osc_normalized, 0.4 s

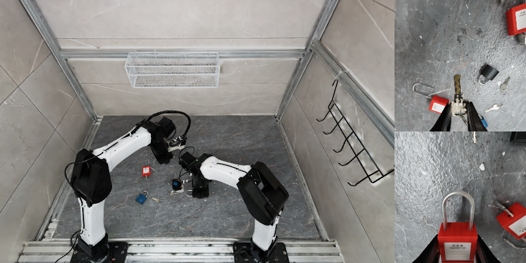R 229 -76 50, 1 2 -100, 100 2 1, 38. L 353 82 118, 8 -9 -99, -85 -53 -2, 21. Camera -120 -65 880, 65 0 -76, 0 -100 0

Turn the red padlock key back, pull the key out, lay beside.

[-0.004, 0.007, -0.087, 0.007, 0.003, 0.000, 1.00, -0.001, 0.004, -0.010, 0.050, 0.021, 0.001, 0.67]
